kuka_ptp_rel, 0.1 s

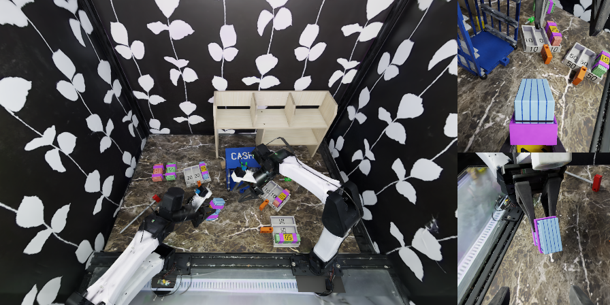R joints 35 102 86 -63 -57 -63, 215 15 199, -39 76 -53, 92 33 -21, 55. L joints -24 38 25 -25 35 10, 176 125 150, 37 -78 -50, -82 -53 21, 26. Camera -134 55 883, 64 0 -77, 1 -100 1

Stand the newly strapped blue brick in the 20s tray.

R: PTP_REL {A1 -1.22, A2 -0.17, A3 -0.08, A4 -0.89, A5 1.06, A6 -0.35}
R: GRIP(56.3)
L: PTP_REL {A1 0.83, A2 1.02, A3 0.47, A4 -0.07, A5 -0.30, A6 -0.18}
L: GRIP(9.8)
